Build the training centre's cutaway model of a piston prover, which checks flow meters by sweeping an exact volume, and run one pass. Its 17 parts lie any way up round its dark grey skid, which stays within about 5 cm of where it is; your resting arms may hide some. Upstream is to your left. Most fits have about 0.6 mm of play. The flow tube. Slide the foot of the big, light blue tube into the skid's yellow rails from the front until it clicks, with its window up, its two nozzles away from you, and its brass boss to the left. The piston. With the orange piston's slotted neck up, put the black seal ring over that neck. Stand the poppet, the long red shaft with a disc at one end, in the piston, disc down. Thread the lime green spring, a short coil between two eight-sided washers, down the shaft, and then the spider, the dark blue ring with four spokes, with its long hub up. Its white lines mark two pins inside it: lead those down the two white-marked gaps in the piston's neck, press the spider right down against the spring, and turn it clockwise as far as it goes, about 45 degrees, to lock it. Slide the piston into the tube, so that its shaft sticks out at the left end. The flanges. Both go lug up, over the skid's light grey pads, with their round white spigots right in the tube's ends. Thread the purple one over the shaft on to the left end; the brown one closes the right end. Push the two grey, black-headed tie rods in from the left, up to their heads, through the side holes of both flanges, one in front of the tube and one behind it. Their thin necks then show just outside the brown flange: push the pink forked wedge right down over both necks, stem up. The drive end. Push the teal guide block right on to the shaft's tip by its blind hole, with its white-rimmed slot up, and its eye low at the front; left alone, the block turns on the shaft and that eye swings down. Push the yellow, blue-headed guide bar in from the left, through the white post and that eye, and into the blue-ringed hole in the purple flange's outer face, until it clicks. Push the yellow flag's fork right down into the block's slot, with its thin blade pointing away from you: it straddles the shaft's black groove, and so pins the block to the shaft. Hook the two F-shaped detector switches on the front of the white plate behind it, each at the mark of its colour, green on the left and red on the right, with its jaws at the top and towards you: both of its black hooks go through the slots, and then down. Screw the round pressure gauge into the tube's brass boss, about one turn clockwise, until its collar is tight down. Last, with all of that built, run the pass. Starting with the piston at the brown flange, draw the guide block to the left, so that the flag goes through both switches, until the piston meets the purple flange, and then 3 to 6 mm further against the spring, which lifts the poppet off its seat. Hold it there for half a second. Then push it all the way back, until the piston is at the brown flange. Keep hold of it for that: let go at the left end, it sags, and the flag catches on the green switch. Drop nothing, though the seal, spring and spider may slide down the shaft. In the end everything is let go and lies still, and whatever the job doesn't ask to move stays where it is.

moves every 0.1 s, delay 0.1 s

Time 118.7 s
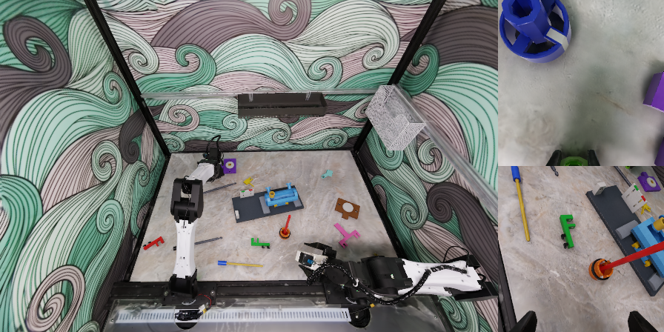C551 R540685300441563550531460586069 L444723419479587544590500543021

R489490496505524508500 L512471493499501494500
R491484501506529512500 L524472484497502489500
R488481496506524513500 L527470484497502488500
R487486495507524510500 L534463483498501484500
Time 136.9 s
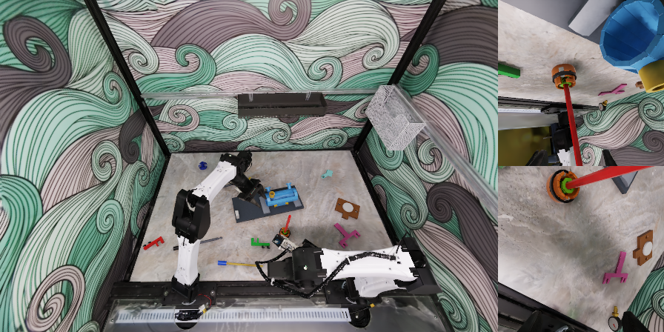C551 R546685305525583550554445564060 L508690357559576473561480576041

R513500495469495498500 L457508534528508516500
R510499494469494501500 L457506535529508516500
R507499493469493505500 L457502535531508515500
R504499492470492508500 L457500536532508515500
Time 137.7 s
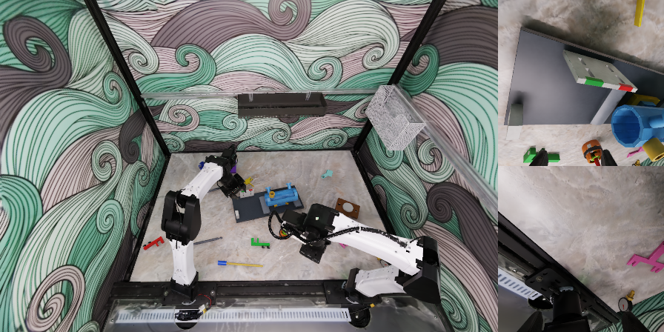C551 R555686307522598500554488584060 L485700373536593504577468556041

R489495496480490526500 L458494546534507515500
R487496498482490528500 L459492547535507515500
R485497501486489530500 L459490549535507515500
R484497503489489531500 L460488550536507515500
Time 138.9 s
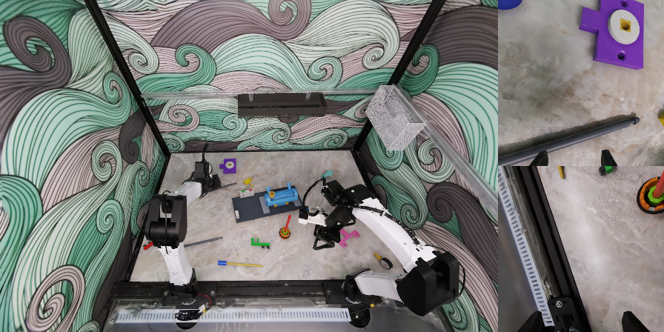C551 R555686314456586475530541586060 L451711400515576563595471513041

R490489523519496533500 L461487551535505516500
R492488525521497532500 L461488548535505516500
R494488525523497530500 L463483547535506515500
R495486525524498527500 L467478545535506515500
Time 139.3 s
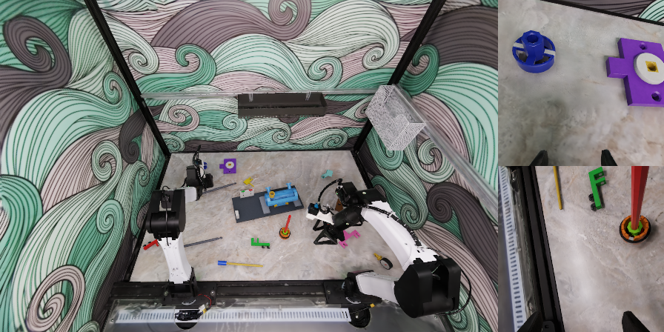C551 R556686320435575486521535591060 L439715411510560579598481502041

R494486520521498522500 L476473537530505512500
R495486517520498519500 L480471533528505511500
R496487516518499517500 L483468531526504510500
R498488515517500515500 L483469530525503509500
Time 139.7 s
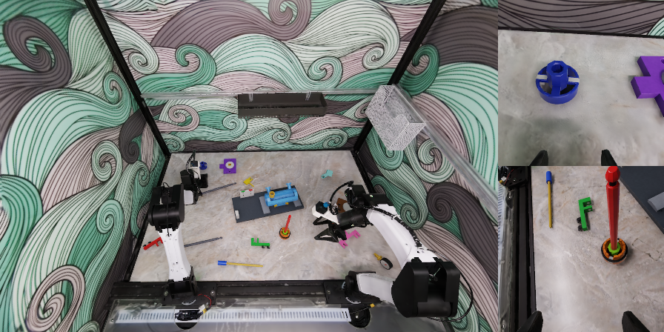C551 R557686324424565497516524596060 L431718418510546588599490494041

R498489514515500514500 L483471527522502508500
R497488512513500513500 L486472523520502507500
R498489512513500512500 L490471519516501506500
R499491512513501512500 L493472515513500504500
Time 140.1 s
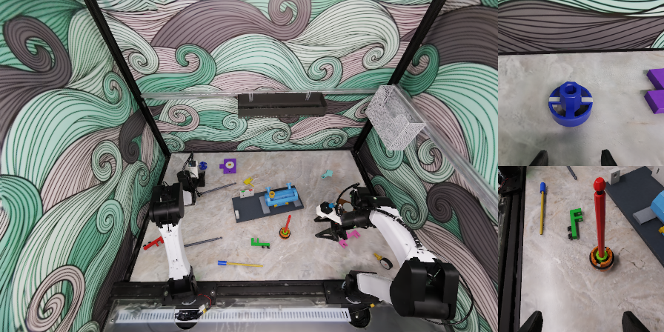C551 R558686327420560504516515598060 L428718423512535593599496489041

R500492512514502512500 L495473512511499503500
R501492512514502512500 L495475512510498503500
R501490513515501512500 L494477511510498503500
R500489512513501510500 L494477511510498503500
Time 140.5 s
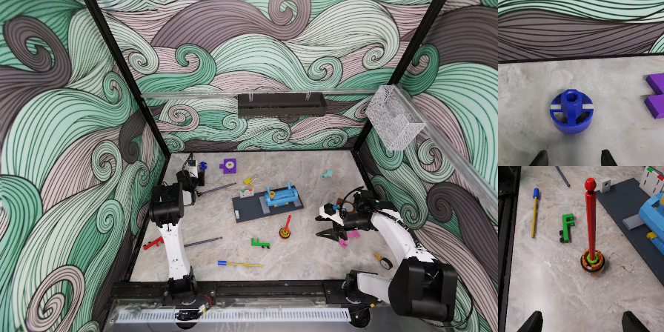C551 R560687328417555510517508598060 L427716424512533594599497488041

R498489509510500509500 L494481509508498502500
R496490507507500508500 L495488506505498502500
R496490506506500507500 L496495502502498501500
R497490505505500507500 L497500501
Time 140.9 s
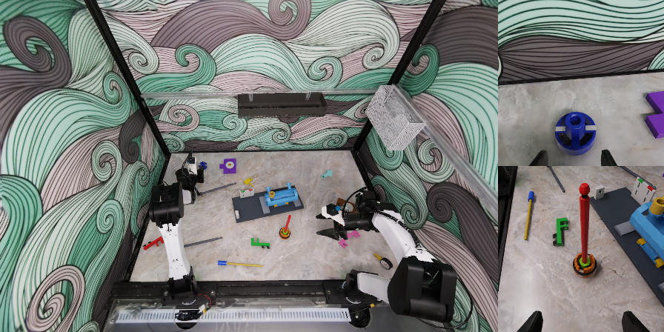C551 R560687330415552513517503598060 L427711427512526596599500488041

R497490504505500507500 L498502500
R497491503504500506500 L498502500
R497494503502500504500 L499502499
R498496501 L500502499
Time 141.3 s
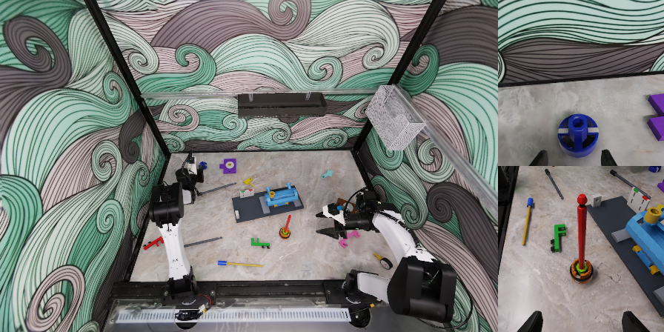C551 R560685331413548515517500598060 L426710427511525596599501489041

L500502499
hold
hold
hold
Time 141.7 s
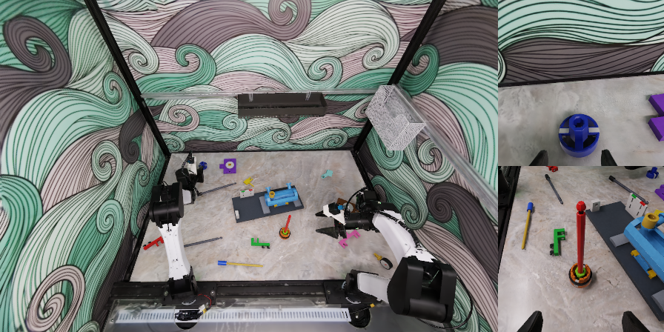C551 R559684331412546516517500598060 L426711427510525596599501489041

L500502499
hold
hold
L501502499
L501502500
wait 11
L503506510
L506511517
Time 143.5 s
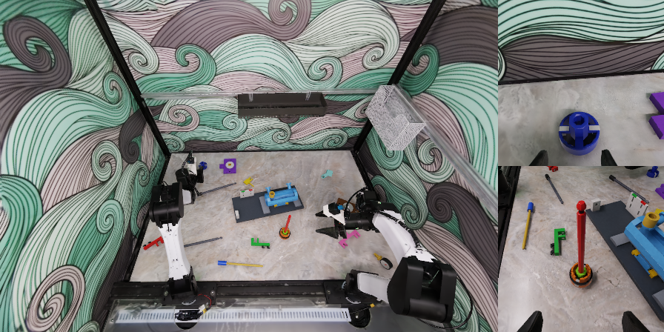C551 R559684331413546515518500598060 L426711427510526596599500489041

L507514520
L507513518
L508508516
L506504515501499500500
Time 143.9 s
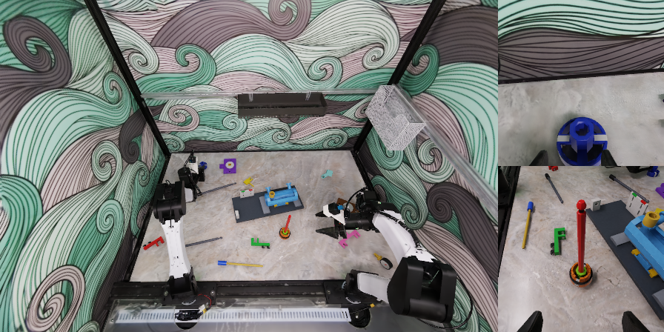C551 R559684331413546515518500598060 L426716433510526596599501490041

L504502512
L503503509
L504502509
L504501509
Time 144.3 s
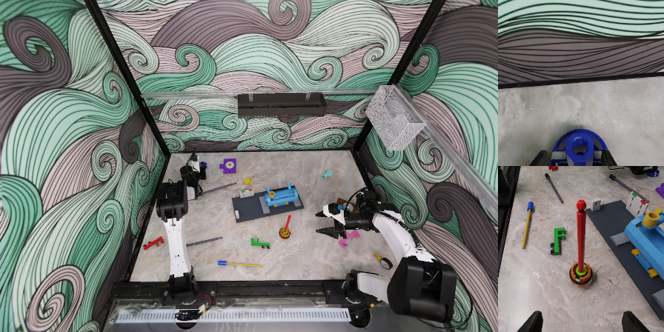C551 R559684331413546515518500598060 L427717436509525596600501491041

L504501510
L505502508
L504502505
L504502502
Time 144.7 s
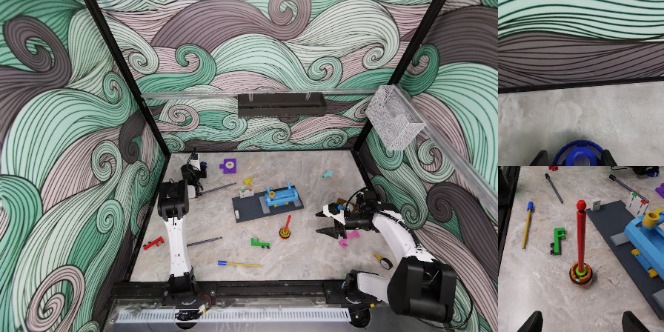C551 R559684331413546515518500598060 L427718439509525596600501491041

L504500501
L504499501
L504499501
L504499501
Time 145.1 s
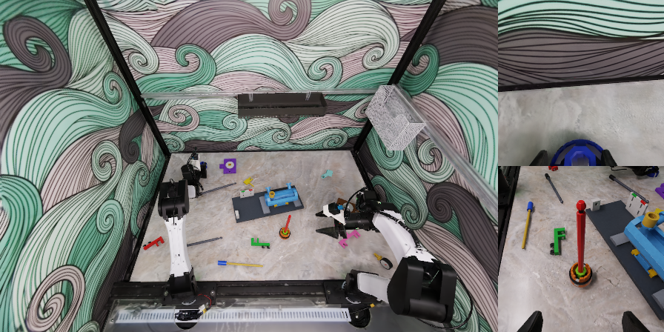C551 R559684331413546516518500598060 L427718439509526596600501491041

L502499501
hold
hold
hold
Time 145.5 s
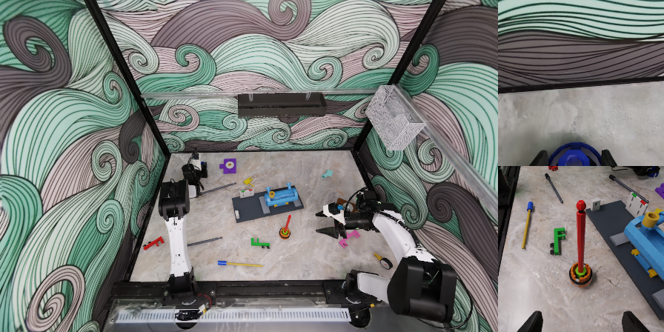C551 R559684331413546516518500598060 L428718439509525596600501490041

hold
L499500500500500500492
L499500500500500500492
L500500500500500500484
L500500500500500500484
L500500500500500500484
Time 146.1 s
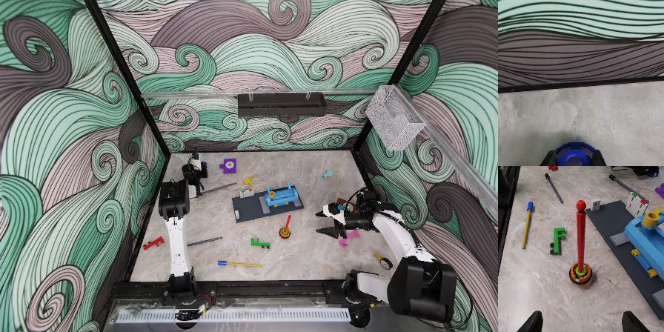C551 R559684331413546516518500598060 L428718439509525596600501490025

L500500500500500500487
L500500500500500500492
L500500500500500500492
L500500500500500500492
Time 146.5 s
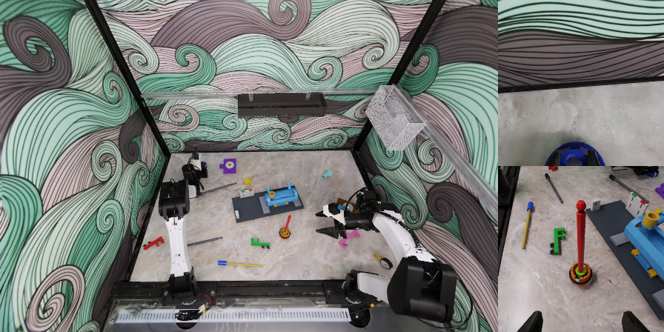C551 R559684331413546516518500598060 L428718439509525596600501490021

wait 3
L500484500
L500469500
L509452490500501500490
L518436481500502500490
L528424471503504500490
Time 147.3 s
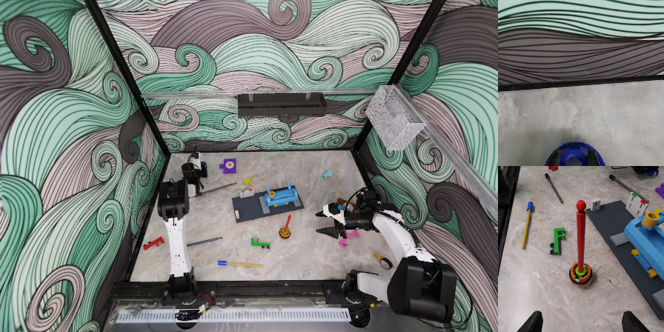C551 R559684331413546516518500598060 L429715438509529595600500491021

L524437479504503500490
L526445475503504500490
L527456468501504500490
L533456458499504500490
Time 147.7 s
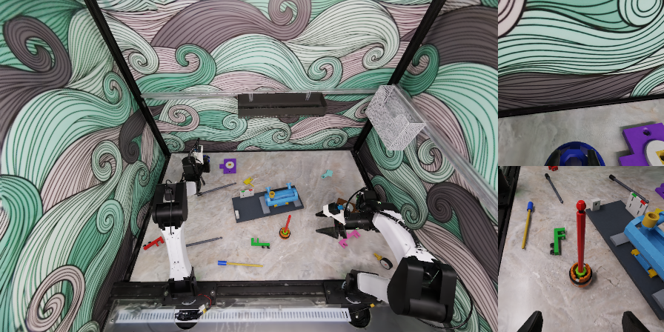C551 R559684331413546516518500598060 L437697432513526596599501486021

L537444456501504500490
L540437457503505500490
L539441455503505500490
L536450453501504500490
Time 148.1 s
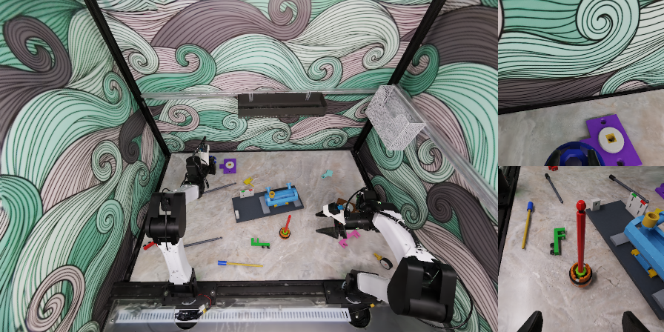C551 R559684331413546516518500598060 L450683419519526595598501480021

L531464456499503500490
L528472460499502500490
L523477463499502500490
L514486473
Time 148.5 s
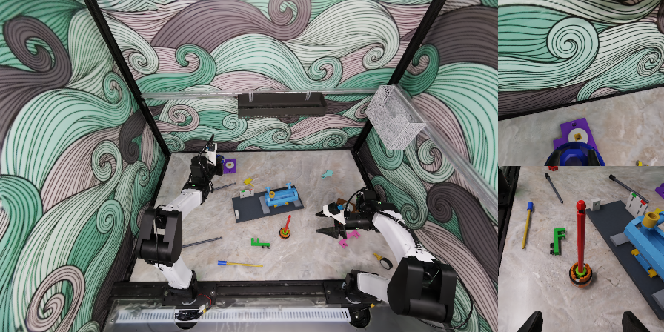C551 R559684331413546516518500598060 L464670406525525594597501474021

L514484473499501500490
L517482470
L522478464500502500490
L517479471
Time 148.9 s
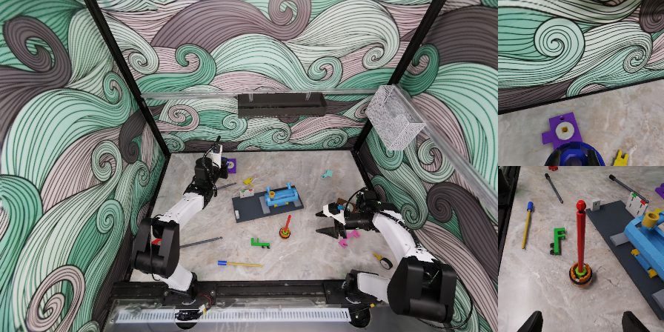C551 R559684331413546516518500598060 L469667400527527593596501472021

L515480472501501499490
L516486470500501500490
L520486464499501500490
L516486470
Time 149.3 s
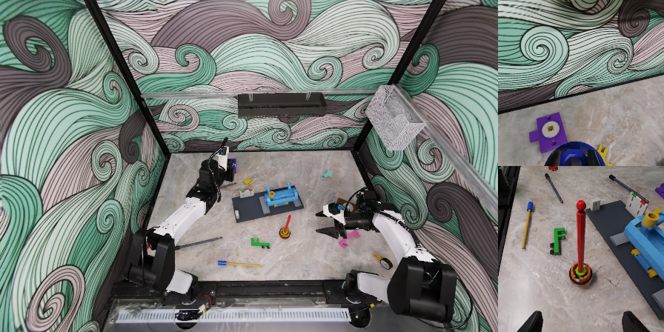C551 R559684331413546516518500598060 L477662393530526592595500469021

L514486471501501499490
L515489470501501500490
L520489464500501500490
L515489470
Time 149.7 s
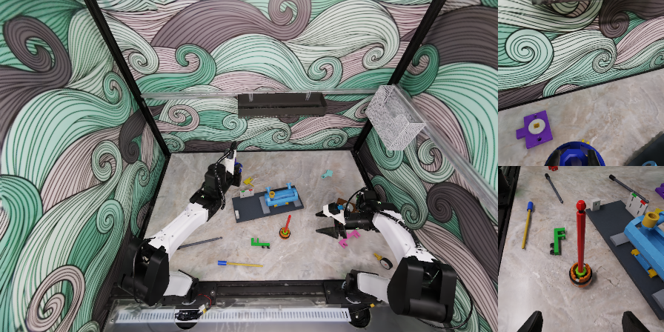C551 R559684331413546516518500598060 L485658384534527590594500465021

L513490471501500499490
L513493471501500499490
L519494466500501500490
L514494472
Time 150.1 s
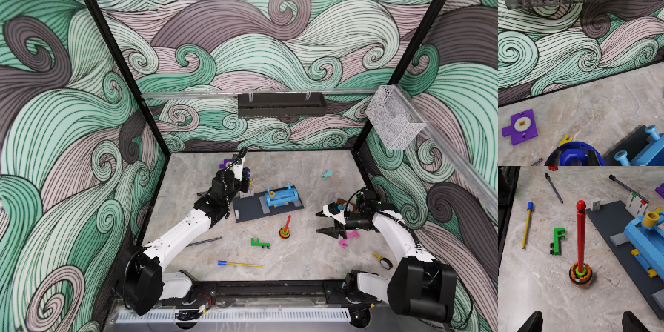C551 R559684331413546516518500598060 L494656376537527589592500461021

L511494473501500499490
L512495472501499499490
L518496466501500499490
L513496472
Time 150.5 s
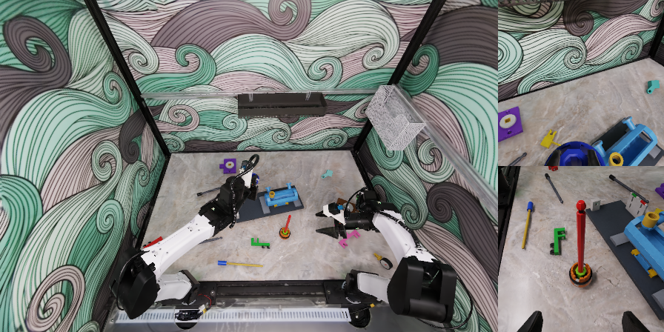C551 R559684331413546516518500598060 L503656367541527587590500457021

L509498475501499499490
L509501474501499499490
L516502468
L511500474501500499490
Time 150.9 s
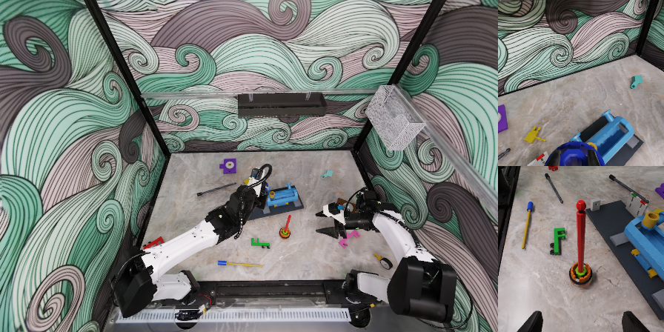C551 R559684331413546516518500598060 L511656359544527586589501454021

L509501477501499498490
L510504478501499499490
L517508472501500499490
L514507478
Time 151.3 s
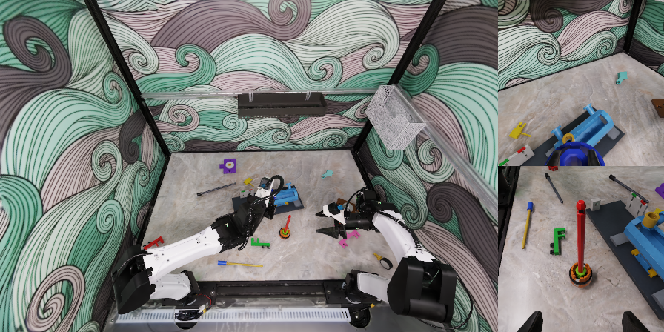C551 R559684331413546516518500598060 L518657350547527584587500451021

L512510481501499499490
L512509482501498498490
L514508480502499497490
L514507480501500497490
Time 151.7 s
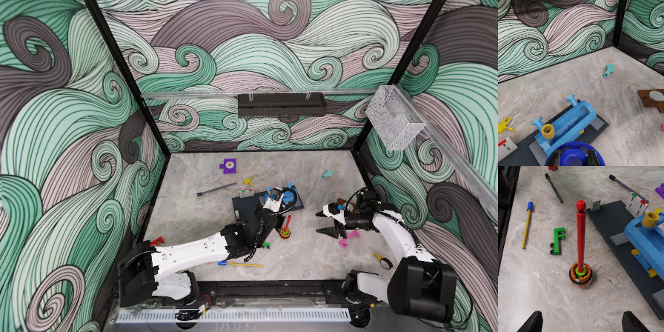C551 R559684331413546516518500598060 L527662340550529582585502447021

L508506486501499497490
L504504490502498496490
L503503493502498496490
L502503494502498497490
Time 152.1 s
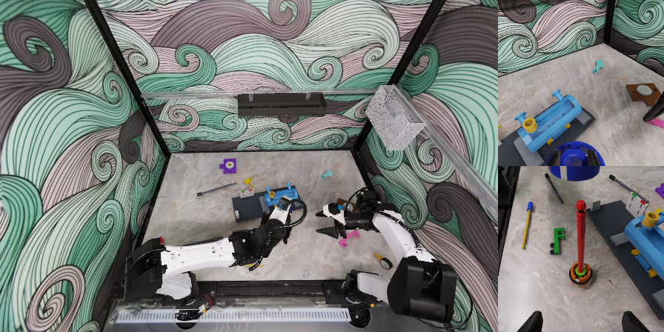C551 R559684331413546516518500598060 L530665336551528581584501446021

L501502495501498497490
L500502495501498497490
L500502495501499497490
L500502495
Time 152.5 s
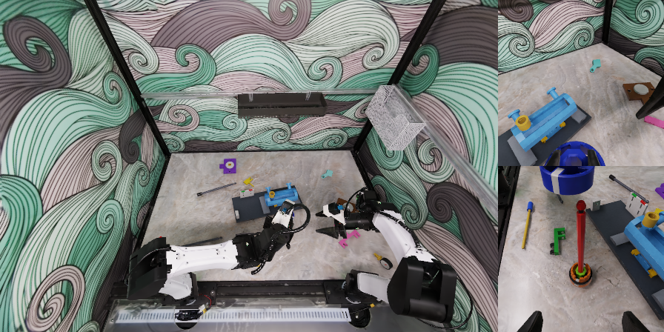C551 R559684331413546516518500598060 L533666334551528581584501446021

L499502496
L498501497
L496500499
L495499500
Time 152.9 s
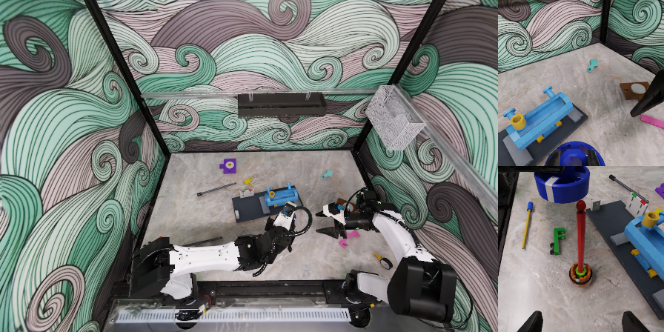C551 R559684331413546516518500598060 L534667333552527581584500446021

L495499500
L495499500
L495500500
L496499499
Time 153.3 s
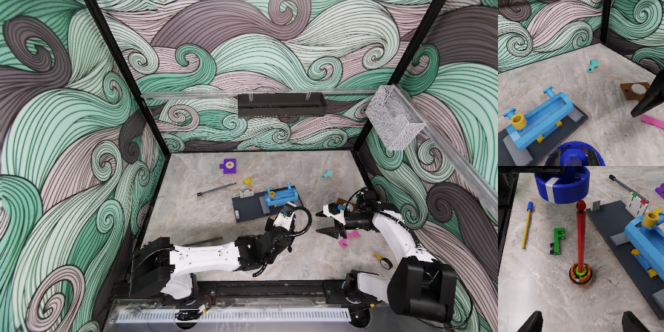C551 R559684331413546516518500598060 L533668333551527581585500447021

L497496499
L498494499
L498494500
L498495500
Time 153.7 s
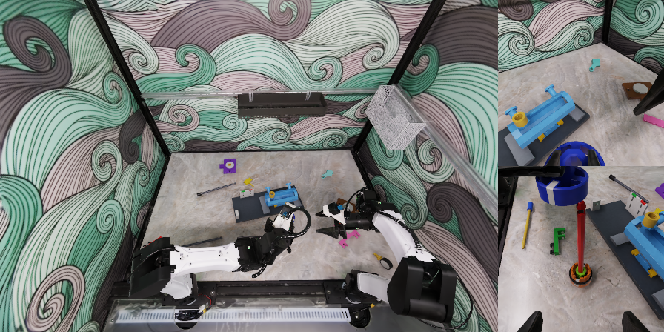C551 R559684331413546516518500598060 L533668333551527582585500447021

L499496500
hold
hold
hold
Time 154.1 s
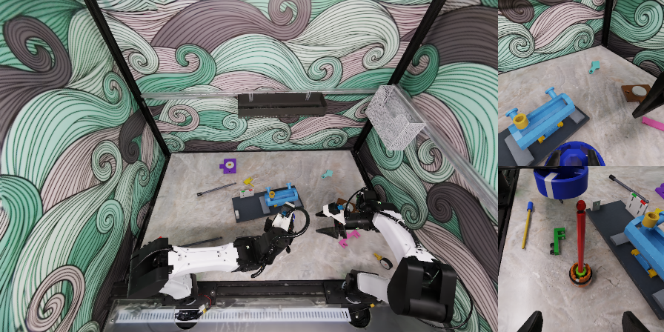C551 R559684331413546516518500598060 L532667333551526582585499447021

hold
L501502505
L502503509
L504504510
L505505511
L506507510
L509510508500502502490
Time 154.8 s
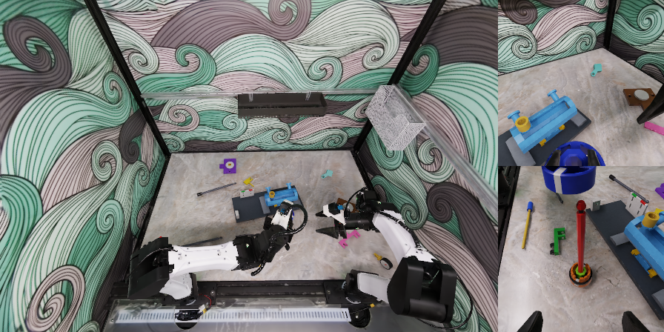C551 R559684331413546516518500598060 L532666335550525583586498448021

L510511506500503502490
L511511505500503502490
L509509504500503502490
L507507503500502502490
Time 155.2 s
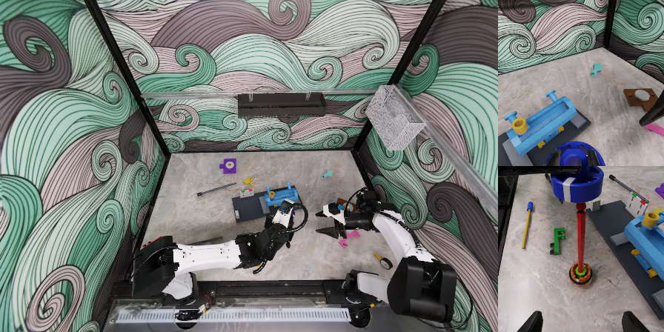C551 R559684331413546516518500598060 L533668337551525582585498448021

L506506503500502502490
L505506503500502503490
L505506503500502503490
L505506503500502503490
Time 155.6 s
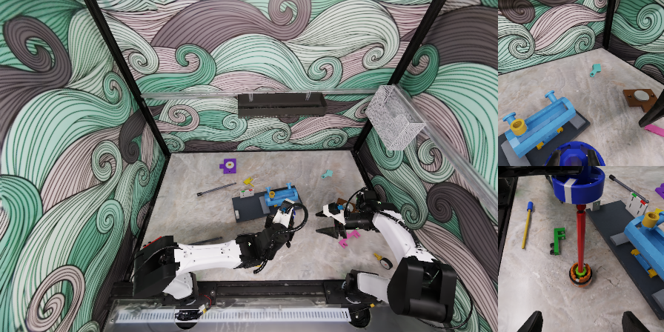C551 R559684331413546516518500598060 L534668337551525582585498448021

L505505502
L504502501
L502498500
L501496500
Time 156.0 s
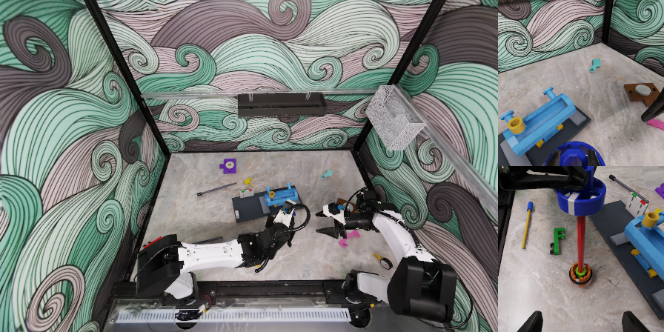C551 R559684331413546516518500598060 L534671337552527581584501446021

L501495501
L501496501
L500497501
hold
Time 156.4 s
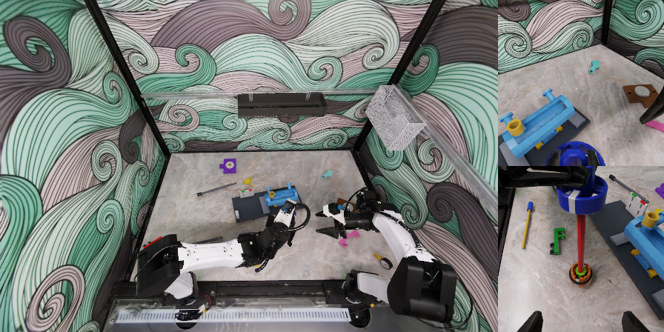C551 R559684331413546516518500598060 L535670338552526581584500446021

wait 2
L500503500
L500506499
L500509499
L500513498
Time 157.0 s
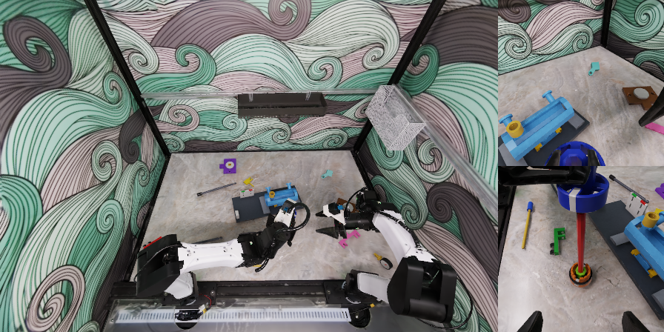C551 R559684331413546516518500598060 L535669338552525582584499446021

L499515497
L498515497
L497513497
L498512497
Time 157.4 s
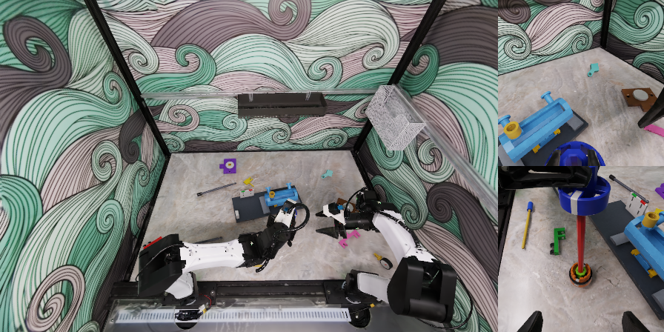C551 R559684331413546516518500598060 L535669338552524582584498446021

L498512497
L498511497
L498507499
L498502500
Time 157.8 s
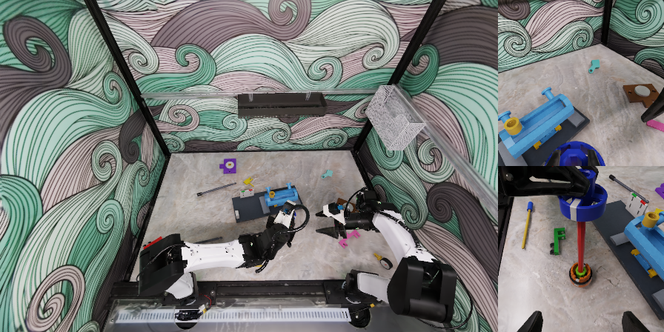C551 R559684331413546516518500598060 L535672338552526582584500446021

hold
hold
hold
L500503500
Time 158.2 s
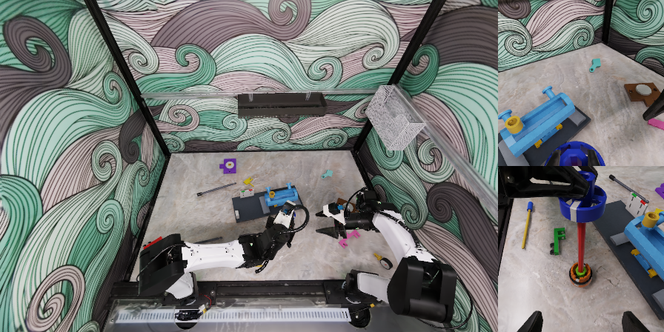C551 R559684331413546516518500598060 L535672338552526582585500447021

L500506500
L500507500
L501508500
L501507500
